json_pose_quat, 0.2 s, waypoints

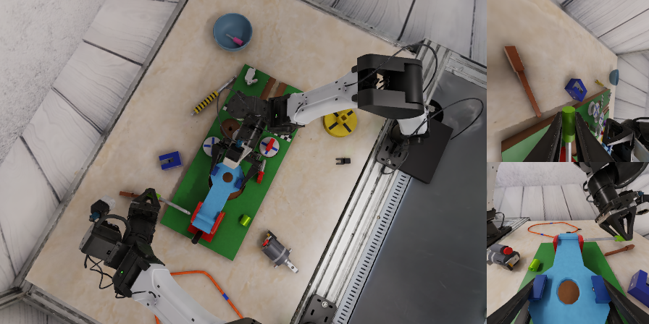R 380 35 98, 0 97 -23, 100 -1 -2, 82. L 537 169 87, 35 -66 -66, -1 -71 70, 16. Camera 318 72 845, 6 -12 -99, -89 -46 0
{"right": {"position": [0.380, 0.035, 0.098], "rotation": [0.445, -0.561, -0.547, -0.435], "gripper": 0.082}, "left": {"position": [0.537, 0.169, 0.087], "rotation": [0.376, 0.910, 0.064, 0.164], "gripper": 0.016}}

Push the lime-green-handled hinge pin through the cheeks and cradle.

{"right": {"position": [0.381, 0.036, 0.093], "rotation": [0.442, -0.557, -0.549, -0.440], "gripper": 0.040}, "left": {"rotation": [0.377, 0.910, 0.063, 0.164], "gripper": 0.000}}
